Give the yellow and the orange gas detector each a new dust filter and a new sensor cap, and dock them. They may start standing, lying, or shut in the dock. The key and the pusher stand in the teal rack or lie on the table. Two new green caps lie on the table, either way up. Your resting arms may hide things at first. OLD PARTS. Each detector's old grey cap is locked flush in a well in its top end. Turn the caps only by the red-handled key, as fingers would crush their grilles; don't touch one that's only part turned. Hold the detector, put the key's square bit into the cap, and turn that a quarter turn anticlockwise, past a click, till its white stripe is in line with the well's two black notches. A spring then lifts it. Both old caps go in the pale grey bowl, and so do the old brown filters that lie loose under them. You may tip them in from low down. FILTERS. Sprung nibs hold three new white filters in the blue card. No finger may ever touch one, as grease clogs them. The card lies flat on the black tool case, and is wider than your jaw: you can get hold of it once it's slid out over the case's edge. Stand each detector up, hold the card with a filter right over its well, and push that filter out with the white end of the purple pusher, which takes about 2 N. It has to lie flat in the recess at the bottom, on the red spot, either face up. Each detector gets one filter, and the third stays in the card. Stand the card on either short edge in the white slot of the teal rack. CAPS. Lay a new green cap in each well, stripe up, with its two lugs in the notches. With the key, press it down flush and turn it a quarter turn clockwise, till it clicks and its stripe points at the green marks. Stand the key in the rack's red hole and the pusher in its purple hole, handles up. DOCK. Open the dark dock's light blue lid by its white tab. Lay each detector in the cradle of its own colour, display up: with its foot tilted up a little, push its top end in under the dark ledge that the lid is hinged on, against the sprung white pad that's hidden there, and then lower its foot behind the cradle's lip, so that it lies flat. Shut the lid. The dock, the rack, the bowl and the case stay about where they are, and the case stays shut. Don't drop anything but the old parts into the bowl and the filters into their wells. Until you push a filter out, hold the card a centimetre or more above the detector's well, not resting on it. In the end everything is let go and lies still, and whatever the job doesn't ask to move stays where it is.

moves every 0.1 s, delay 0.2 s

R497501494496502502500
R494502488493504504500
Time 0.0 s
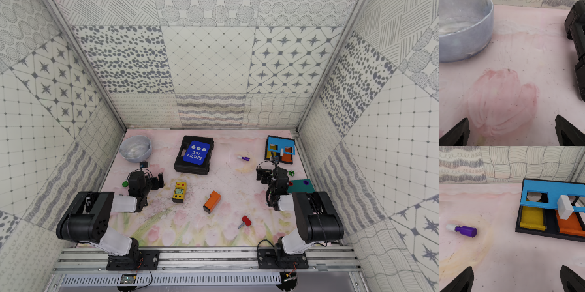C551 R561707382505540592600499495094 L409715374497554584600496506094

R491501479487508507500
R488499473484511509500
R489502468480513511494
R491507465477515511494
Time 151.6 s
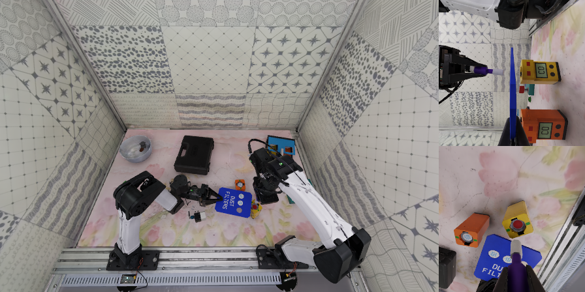C551 R537679327495600505519506402020 L501696331598500481499600498003

L530501503499496500498
L522503505499496500498
L520503505499496501498
L518502505499496501498
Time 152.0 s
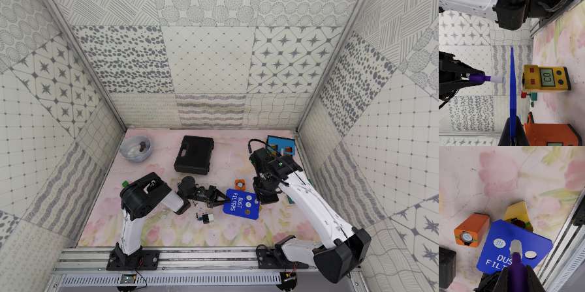C551 R537679327495600505519506402020 L509696330598500480500600499003

L520501503499497500498
L518502503
R500503500 L512503504499497501498
R500506500 L508501505499497501498
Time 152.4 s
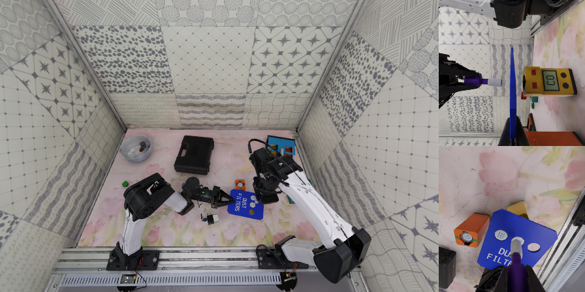C551 R537679327495600505519506402020 L514696330598500481500600499003

R499506500 L506500505
R498506502 L506499504
R497506504 L506498504
R497505504 L506497504
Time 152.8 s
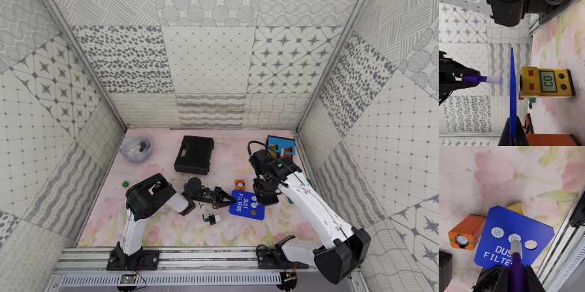C551 R537681326496600504519505402020 L515698330598501482499600498003

R497502505 L505498503
R498500505503501501490 L503499502
R498500505
R499500504
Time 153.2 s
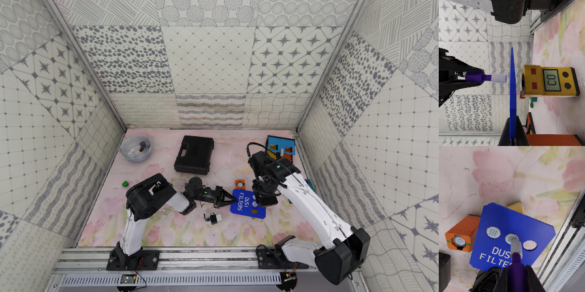C551 R537683326495600504519505402020 L516697331599501483499600499003

R499500504
R499500504
R500500503
hold
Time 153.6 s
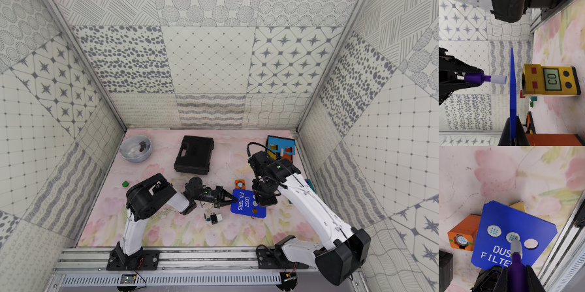C551 R536683326495600505519506402020 L516697331599501484499600499003

hold
hold
hold
hold
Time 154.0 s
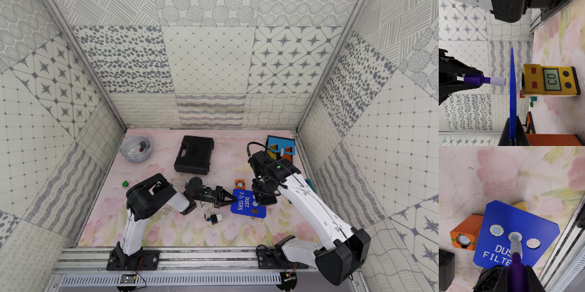C551 R536682327495600506519507402020 L516697331599501484499600498003

L500500498
L501499497
L501499497
hold
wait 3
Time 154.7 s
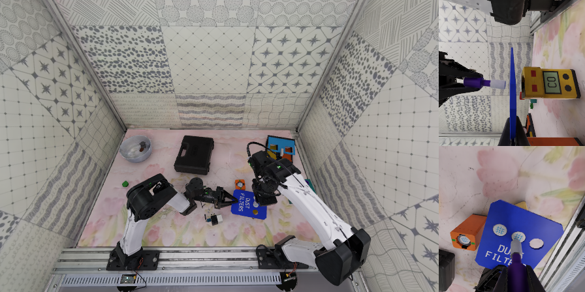C551 R536682327495600506519507402020 L517697330599501483499600498003

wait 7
R500504499
R500508498
R500508499
R499506501
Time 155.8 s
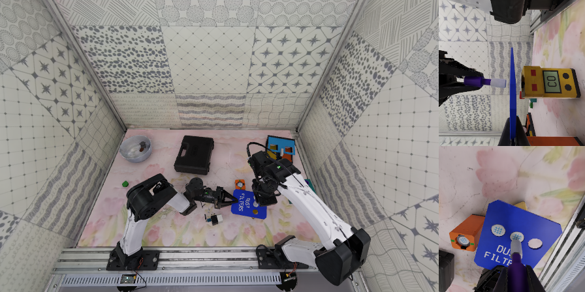C551 R536683326495600505519506402020 L517697330599501484499600498003

R498504503
R498504503 L500496500
R498505503 L500493500
R499503503 L500491500
